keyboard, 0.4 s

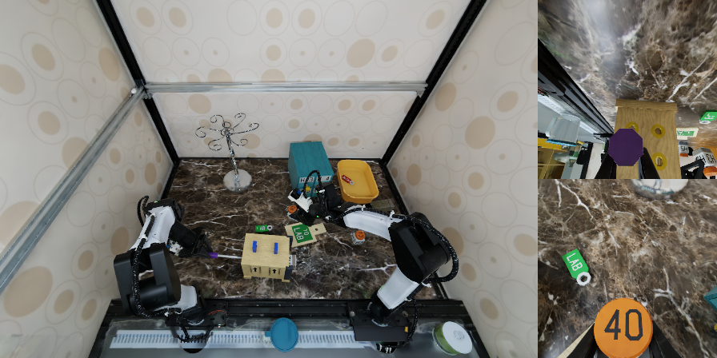R 110 785 485, -66 66 36, 48 1 87, 38. L -209 764 305, 53 84 -14, 10 10 99, 17. Camera 883, 0 76 65, 100 -1 0

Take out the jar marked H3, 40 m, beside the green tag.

R> a16 f38 w17 i5 j10 x6 L> x17
